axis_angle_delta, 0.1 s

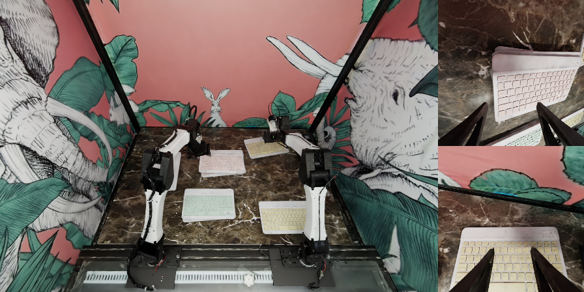R 615 -245 71, 66 16 -73, 22 -98 -2, 57. L 464 138 69, 14 -33 -93, 2 -94 34, 78. Camera -132 60 869, 64 -1 -77, 0 -100 1

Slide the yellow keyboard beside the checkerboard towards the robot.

right position: 0.4 -0.8 -2.3; rotation: -0.77 -0.47 0.44 1.1; gripper: 5.7
left rotation: 0.78 0.44 0.44 0.1; gripper: 7.7
